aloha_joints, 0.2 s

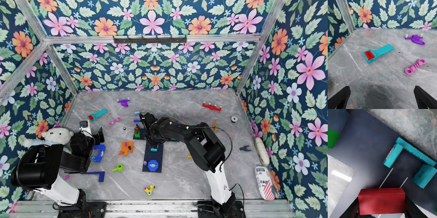R joints 43 118 83 -40 4 14, 330 -10 28, 22 12 -97, 49 -87 0, 59. L joints 3 94 16 59 -5 1, 375 336 80, 94 13 -33, 12 -99 -4, 93. Camera -119 -67 883, 62 1 -78, 0 -100 -1
[0.052, 1.635, 0.278, 1.037, -0.085, 0.012, 1.00, 0.756, 2.062, 1.454, -0.697, 0.076, 0.243, 0.64]

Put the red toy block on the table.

[0.052, 1.635, 0.278, 1.037, -0.085, 0.012, 1.00, 0.708, 1.939, 1.487, -0.859, 0.061, 0.196, 0.54]
